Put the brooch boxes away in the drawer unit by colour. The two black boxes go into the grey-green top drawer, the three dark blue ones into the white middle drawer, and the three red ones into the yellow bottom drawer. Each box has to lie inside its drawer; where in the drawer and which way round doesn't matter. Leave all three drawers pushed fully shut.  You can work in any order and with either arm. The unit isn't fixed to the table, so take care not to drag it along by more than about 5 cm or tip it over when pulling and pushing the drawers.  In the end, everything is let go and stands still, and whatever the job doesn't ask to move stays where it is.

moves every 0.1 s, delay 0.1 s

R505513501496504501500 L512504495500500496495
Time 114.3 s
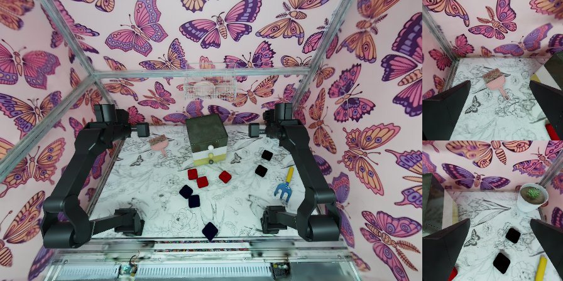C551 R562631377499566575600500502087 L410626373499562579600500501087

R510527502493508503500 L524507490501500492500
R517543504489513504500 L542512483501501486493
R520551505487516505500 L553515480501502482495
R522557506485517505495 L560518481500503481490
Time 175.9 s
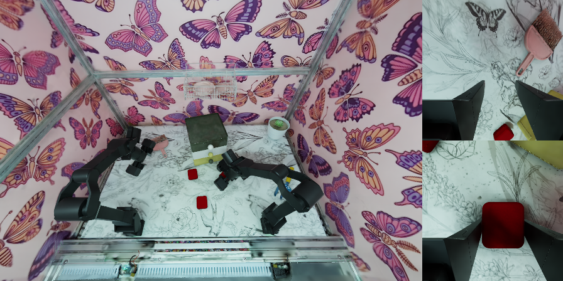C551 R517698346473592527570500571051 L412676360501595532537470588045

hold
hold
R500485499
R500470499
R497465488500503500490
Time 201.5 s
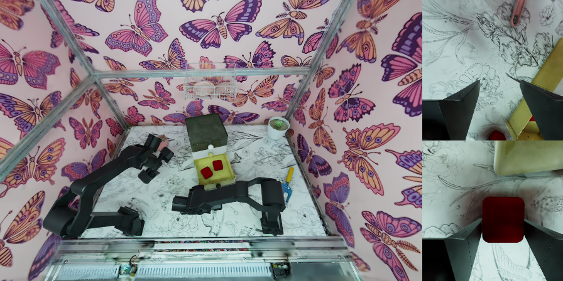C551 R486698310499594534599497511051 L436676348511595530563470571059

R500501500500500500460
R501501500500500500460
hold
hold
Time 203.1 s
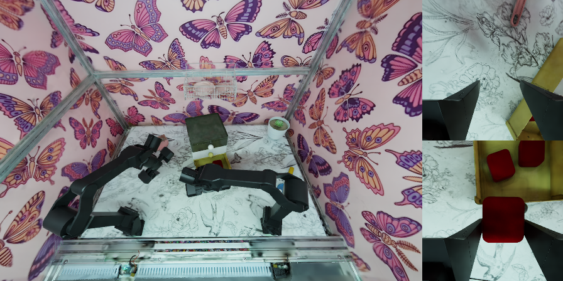C551 R496675325497595530598497521051 L436676348511595530563470571059

R528504547502497501490
R523506540
R515506527502499501490
R510505519
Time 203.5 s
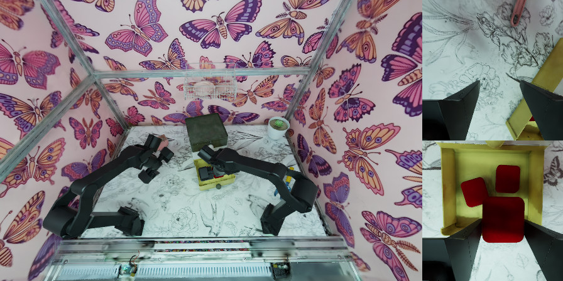C551 R508677344494595531597498524051 L436676348511595530563470571059

R505502509
R501500503
hold
hold
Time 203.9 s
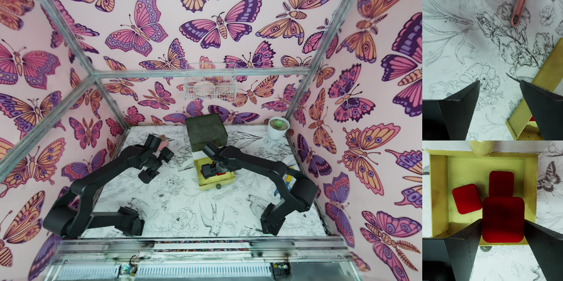C551 R509678346494595531597498525051 L436676348511595530563470571059

R499498501
R499498501
R499498501
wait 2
R500512501
R500525502
R501535501
R500537500
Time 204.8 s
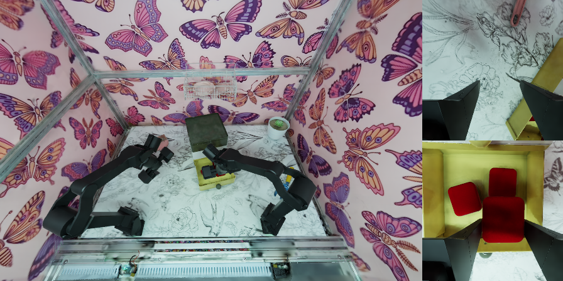C551 R509684347494595532597498525051 L436676348511595530563470571059

R501531499
R500522500
R502511500500500500514
R502504500500501500511
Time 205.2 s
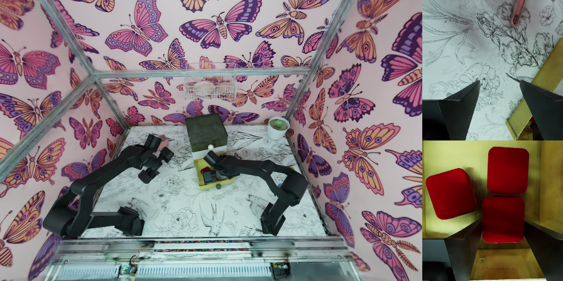C551 R509695346494595532597498525051 L436676348511595530563470571059

R501500500500500500510
hold
hold
hold
